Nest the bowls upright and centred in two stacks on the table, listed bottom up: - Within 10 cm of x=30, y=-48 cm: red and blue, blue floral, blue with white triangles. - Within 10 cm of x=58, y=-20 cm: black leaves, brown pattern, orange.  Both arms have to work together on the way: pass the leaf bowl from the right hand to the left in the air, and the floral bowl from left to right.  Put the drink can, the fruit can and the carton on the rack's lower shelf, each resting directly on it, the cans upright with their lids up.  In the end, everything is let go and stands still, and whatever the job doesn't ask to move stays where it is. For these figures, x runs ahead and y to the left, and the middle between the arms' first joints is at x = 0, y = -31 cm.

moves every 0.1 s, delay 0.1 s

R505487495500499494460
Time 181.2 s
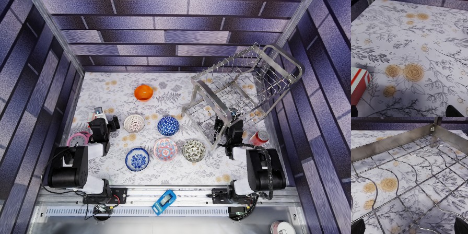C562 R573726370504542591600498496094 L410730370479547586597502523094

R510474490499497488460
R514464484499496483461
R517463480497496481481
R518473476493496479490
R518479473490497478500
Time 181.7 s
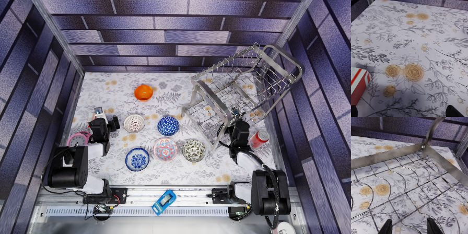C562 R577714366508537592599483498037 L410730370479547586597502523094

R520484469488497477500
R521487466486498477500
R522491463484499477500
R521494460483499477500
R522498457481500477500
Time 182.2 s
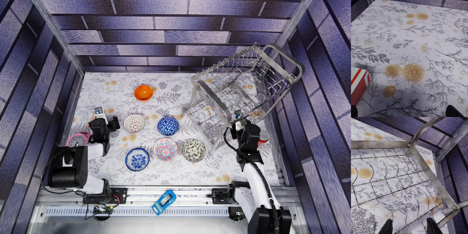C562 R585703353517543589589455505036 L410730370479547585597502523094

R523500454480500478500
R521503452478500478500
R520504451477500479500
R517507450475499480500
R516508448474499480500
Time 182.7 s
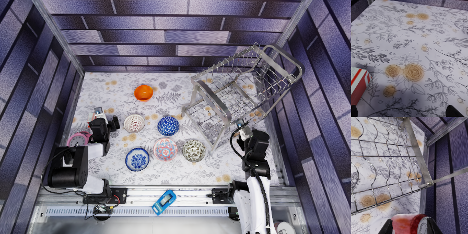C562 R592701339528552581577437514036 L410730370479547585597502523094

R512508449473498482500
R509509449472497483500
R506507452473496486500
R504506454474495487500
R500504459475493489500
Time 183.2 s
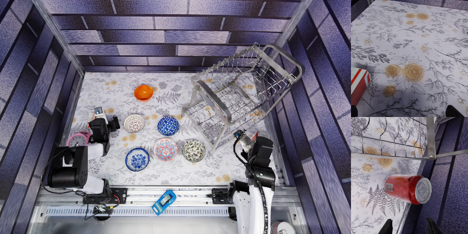C562 R595702323537566566562430536036 L410730370479547585597502523094

R497503462477492491500
R494501467479490493500
R490501471480489494500
R487500475481487496500
R484500477482486497500
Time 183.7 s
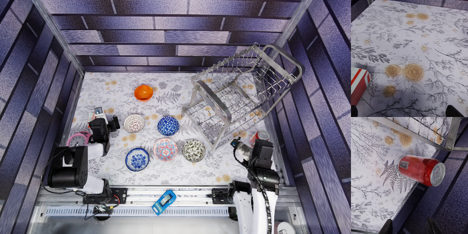C562 R592702312535577553548436560036 L410730370479547585597502523094

R482500479484485499500
R478499481485484500500
R472499483486482503500
R466499485486480505500
R461500486488481508500
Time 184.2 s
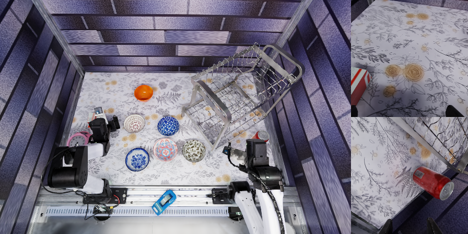C562 R583701309524584549532445578036 L410730370479547585597502523094

R458501486489481510500
R456502485489484511500
R457503486490486512500
R456505486490489512500
R458506487491492512500
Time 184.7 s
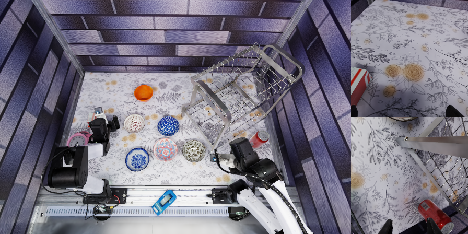C562 R565702307500590544511457589036 L410730370479547585597502523094

R457507488492494512500
R457509490492497512500
R457513492492500511500
R458517493492502510500
R458519496494505510500
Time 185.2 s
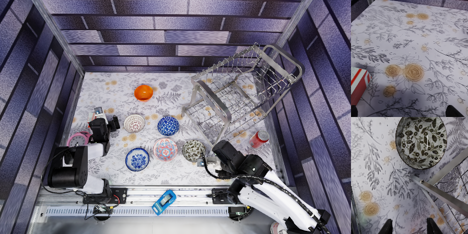C562 R547705305483592535504465594036 L410730370479547585597502523094

R458519498496506510500
R471513499497507508500
R474511502498508508500
R477510504499509508500
R476512503500508507500
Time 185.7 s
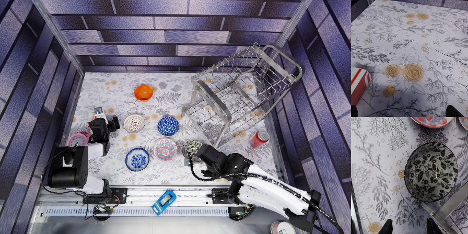C562 R534712304476592532509470595036 L410730370479547585597502523094

R484508502500507505500
R486506504501507505500
R489505505501507504500
R490506504501506503500
R492506503501505502500
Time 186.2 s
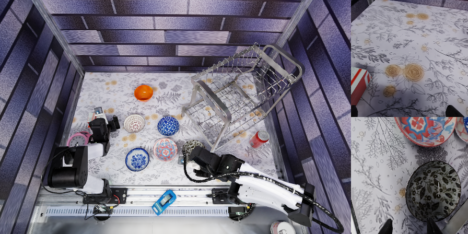C562 R526714306471590533517470594036 L410730370479547585597502523094

R493505503501505502500
R494505503501505502500
R494506503501505501500
R495506503501505501500
R497505502500504500500
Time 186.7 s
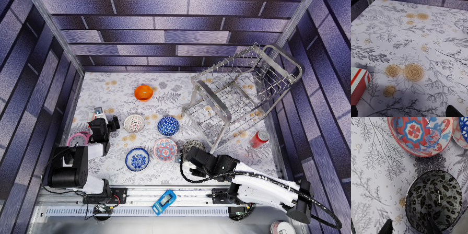C562 R522716307469588536522470593036 L410730370479547585597502523094

R500504501500503500500
R502503500
R503503499
R504503499
R504503499
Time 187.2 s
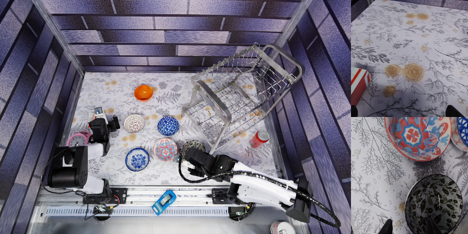C562 R521716307468587536524470592036 L410730370479547585597502523094

R504503499
R504502499
R503501499
R503501499
R502501499
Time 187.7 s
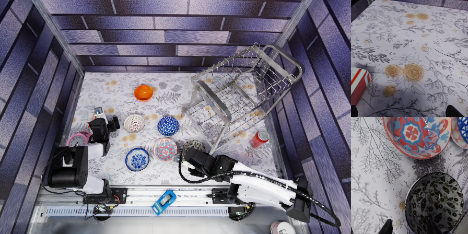C562 R522717307469588537525470592036 L410730370479547585597502523094

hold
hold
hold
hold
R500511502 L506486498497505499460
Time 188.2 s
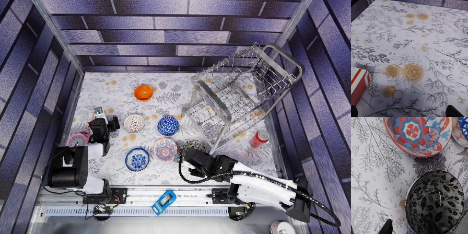C562 R522717307470588537524470592036 L410730370479547585597502523094

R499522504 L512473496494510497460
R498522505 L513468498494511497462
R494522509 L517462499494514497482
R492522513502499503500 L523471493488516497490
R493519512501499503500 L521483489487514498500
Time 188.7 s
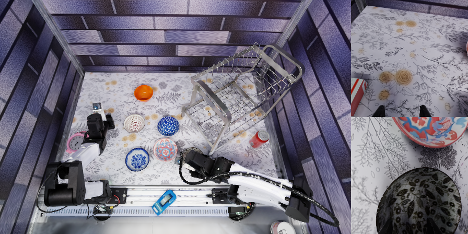C562 R524726307472589536524470592036 L414719370489551585599499513037

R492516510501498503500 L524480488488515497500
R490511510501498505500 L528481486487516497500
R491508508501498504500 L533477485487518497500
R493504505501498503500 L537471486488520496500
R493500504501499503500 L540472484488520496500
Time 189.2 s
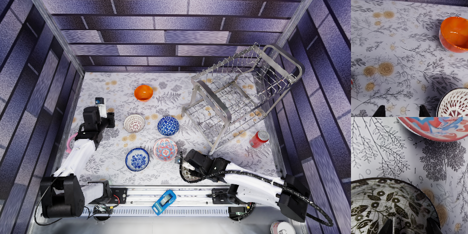C562 R524733309472589536524470592036 L422711367505563578600495497037

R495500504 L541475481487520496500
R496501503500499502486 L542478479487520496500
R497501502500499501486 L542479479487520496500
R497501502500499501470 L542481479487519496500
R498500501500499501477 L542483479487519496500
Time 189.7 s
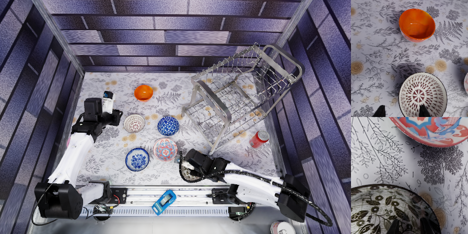C562 R523733310470588537524469592015 L437700362525571566596488475037

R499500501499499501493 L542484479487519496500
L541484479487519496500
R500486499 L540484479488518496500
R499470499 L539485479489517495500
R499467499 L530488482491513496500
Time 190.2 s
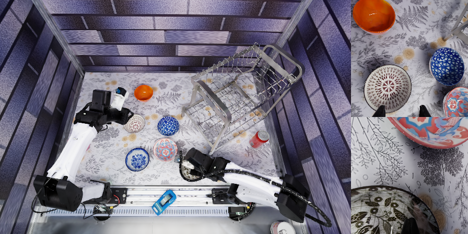C562 R523732311470588536524470592000 L452693357541577548588479458037

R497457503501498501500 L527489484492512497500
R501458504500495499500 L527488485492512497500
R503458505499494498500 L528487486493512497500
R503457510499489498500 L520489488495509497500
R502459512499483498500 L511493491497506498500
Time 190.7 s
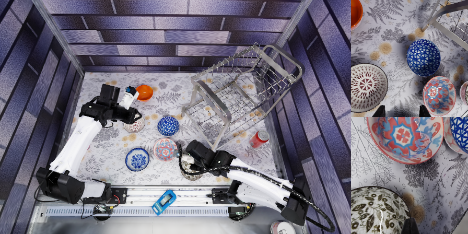C562 R521717314467587537522469593000 L462690353549580534581472449037

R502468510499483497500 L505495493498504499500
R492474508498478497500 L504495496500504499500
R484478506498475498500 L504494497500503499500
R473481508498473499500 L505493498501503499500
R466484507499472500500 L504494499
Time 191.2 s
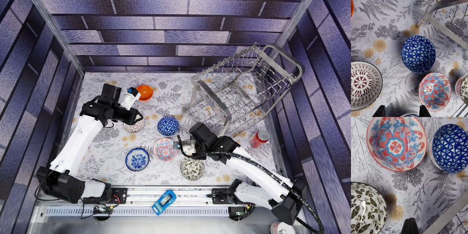C562 R519705321462588529502470595000 L463690351551580531580470448037

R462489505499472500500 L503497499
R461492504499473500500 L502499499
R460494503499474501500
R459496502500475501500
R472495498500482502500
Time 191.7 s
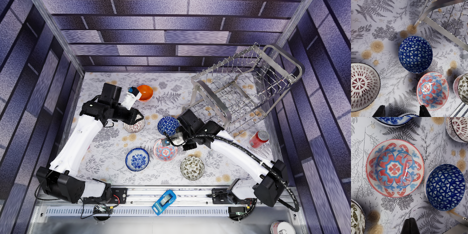C562 R504704327456589515473471592000 L464689351552580531579470446037

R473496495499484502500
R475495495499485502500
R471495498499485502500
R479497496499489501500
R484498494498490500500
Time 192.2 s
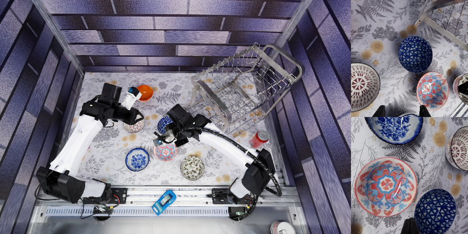C562 R494705330453588508458470585000 L464689351552580531579470446037

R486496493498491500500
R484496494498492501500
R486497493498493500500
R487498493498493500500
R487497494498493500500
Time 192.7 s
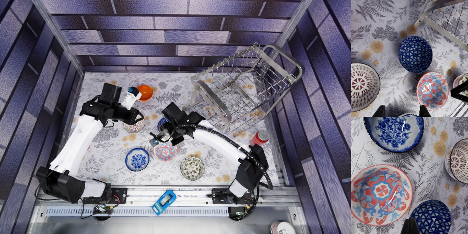C562 R489705330453588504451469582000 L464689351552580531579470446037

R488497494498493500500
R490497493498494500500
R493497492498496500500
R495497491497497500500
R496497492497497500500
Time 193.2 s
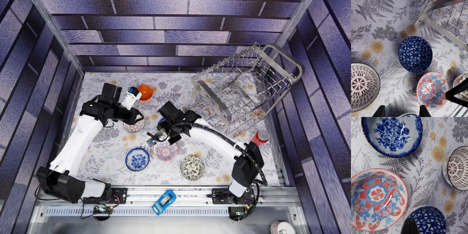C562 R486706331452588503447469579000 L464689351552580531579470446037

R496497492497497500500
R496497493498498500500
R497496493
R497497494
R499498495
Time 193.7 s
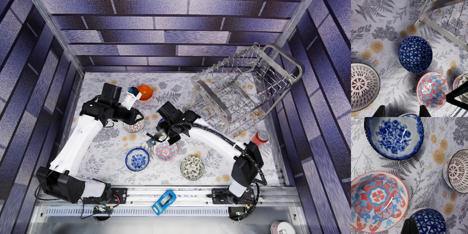C562 R486705330452588501446469578000 L464689351552580531579470446037

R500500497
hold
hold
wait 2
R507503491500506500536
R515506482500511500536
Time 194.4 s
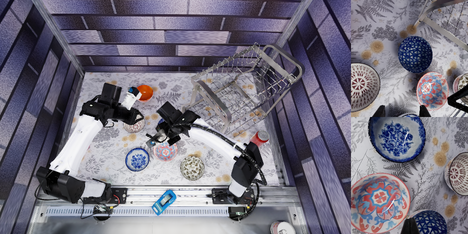C562 R485705329452588500446470578006 L464689351552580531579470446037

R524508472500517500523
R527501472502521501500
R526497476505524503500
R526500479505526503500
R527505480504528502500
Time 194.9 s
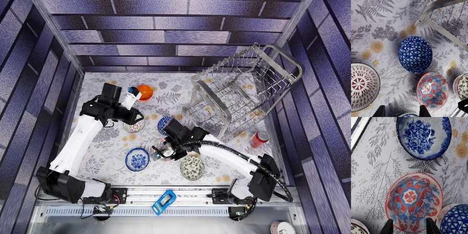C562 R495709314455589504458474587035 L464689351552580531579470446037

R527506481504529501500
R527506481504530502500
R528505481504530502500
R529506481504531502500
R529506482504531502500
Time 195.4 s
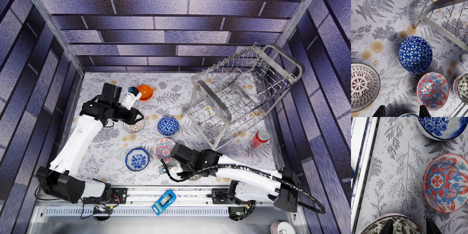C562 R505713299458589517481473595035 L464689351552580531579470446037

R524505493503525501500
R524506496503524501500
R522505497504522501500
R523506493504520500500
R519504497504517501500
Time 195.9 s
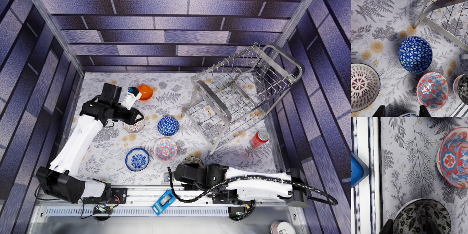C562 R512715289463589526503473596035 L464688351552580531579470446037

R517503502504517501500
R516503503505515501500
R514503502505513501500
R513503503505512501500
R513502504504511501500
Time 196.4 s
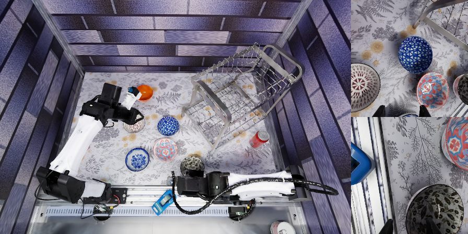C562 R515716286467590530513473595035 L464689351552580531579470446037

R512501504504510502500
R512501504505510502500
R510501505505508502500
R508501508505507501500
R507500510505506501500
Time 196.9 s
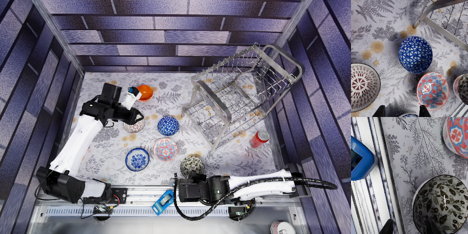C562 R518717283469590532520473594035 L464689351552580531579470446037

R506500510505505501500
R505500510505504501500
R504499510505503502500
R503499508504503502500
R502498506503502501500
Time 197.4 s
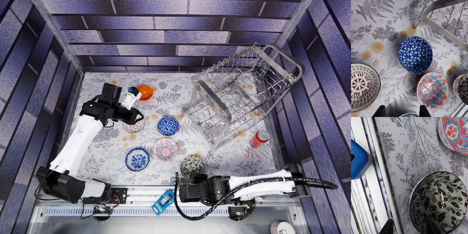C562 R519717285470589535523471593035 L464689351552580531579470446037

R500499504
hold
hold
hold
hold
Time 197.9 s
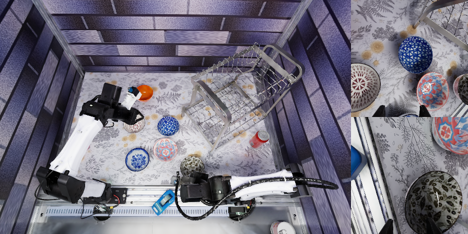C562 R519717286470588537524469592035 L464689351552580531579470446037

R500514501
R499528504
R500538507
R496537508
R491528506499498504500
R489521504499497505500
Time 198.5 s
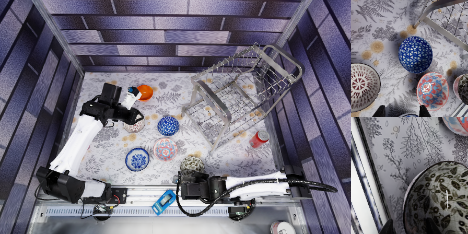C562 R523729289475589539525467591035 L464689351552580531579470446037

R488510500498497505500
R489504498498497505500
R490500497498497504500
R493501497498497502500
R496501497498498501487
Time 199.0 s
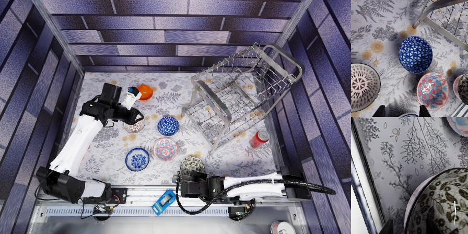C562 R521733290471587540525467591035 L464689351552580531579470446037

R497502497497498501487
R498502497498498501470
R498502498498499500477
R499501498499499500493
R499501499499499500495
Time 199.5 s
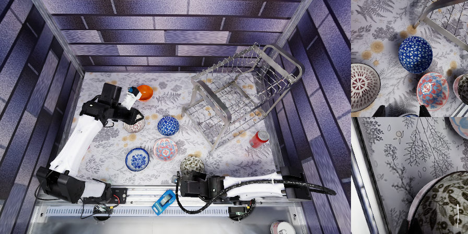C562 R520733290470588538524469592006 L464689351552580531579470446037

R499483499499500500495
R499464499499500500495
R497447505500497501495
R493435514502494503495
R492442524503490502495
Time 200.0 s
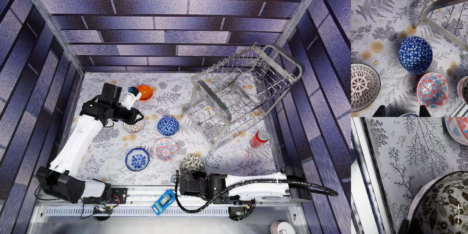C562 R518722290468589534522472593006 L464689351552580531579470446037

R494453528503485499495
R493462529503481498495
R489464528503477498495
R483464527503475500495
R479463527503474501495
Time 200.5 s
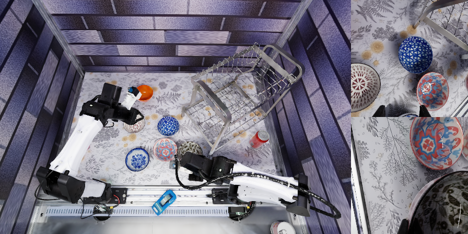C562 R517710302466589529510472596006 L464689351552580531579470446037

R474466527503473503495
R470470527503472503495
R466476526503471503495
R463480525503471504495
R461485523503472505495
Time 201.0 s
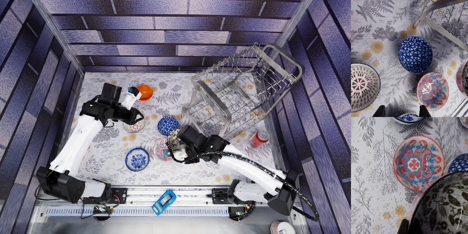C562 R508704315461590518484474595006 L464689351552580531579470446037

R460488522503473505495
R469487514503480506495
R470488512503482506495
R473488511503485506495
R471489514503486506495
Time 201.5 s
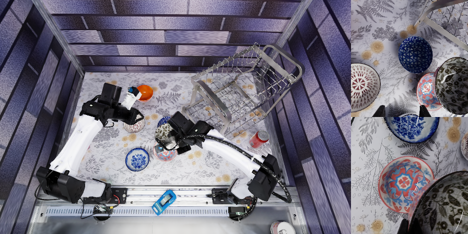C562 R498705322458590506460475588006 L464688351552580531579470446037

R478489511502490505495
R481489508502491505495
R482488507502492506495
R482488507502492506495
R483490507502493505495
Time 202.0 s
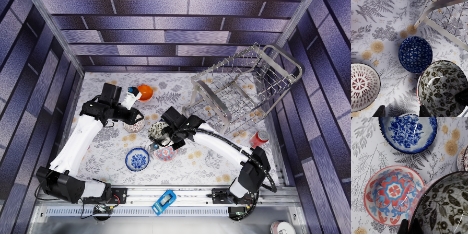C562 R491707325456590501451475583006 L464688351552580531579470446037

R483489507502494505495
R484488506502495505495
R484488506502495505495
R485488505501495505495
R487487504501496505495
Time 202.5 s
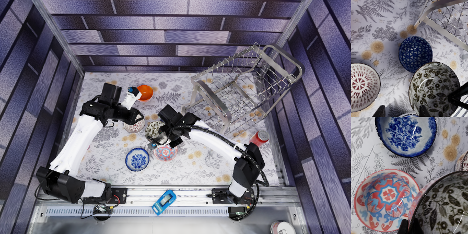C562 R488708327456590499446474580006 L464688351552580531579470446037

R490487503501497505495
R492486502501498504495
R492486502501499504495
R493486502501499504495
R493487501501499504495
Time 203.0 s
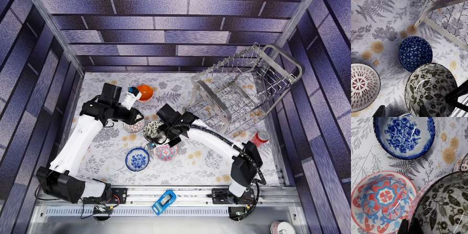C562 R487708328456590499445474579006 L464688351552580531579470446037

R494489501501499504495
R496493500
R498496499
R499497500
R499497500
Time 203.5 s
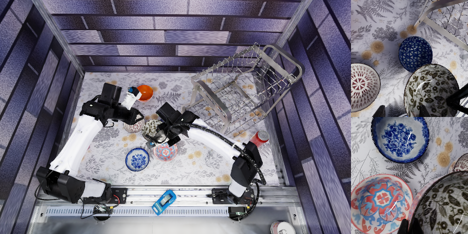C562 R485706328453588498445472578006 L464688351552580531579470446037

R499497500
R499497501
R499497501
R500498500
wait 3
L504513498
L508523496
